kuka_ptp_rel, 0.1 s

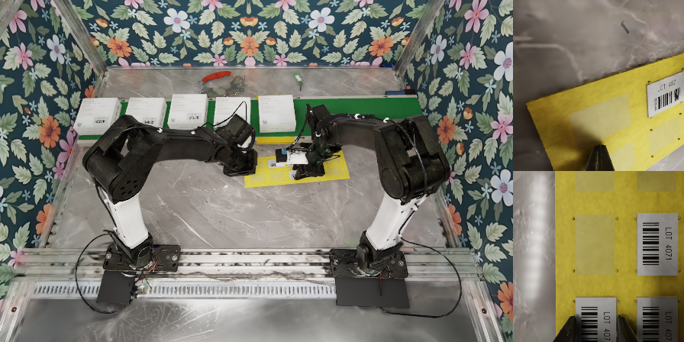R joints 22 102 56 -36 -23 -73, 271 -126 16, -5 41 -91, 99 11 -1, 28. L joints -40 105 57 -17 13 -43, 274 16 15, 15 -43 -89, -6 -90 42, 0. Camera -180 -17 838, 48 2 -88, 3 -100 -1

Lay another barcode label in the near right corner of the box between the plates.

R: PTP_REL {A1 0.01, A2 -1.11, A3 1.08, A4 -2.11, A5 -0.02, A6 0.11}
R: GRIP(23.3)
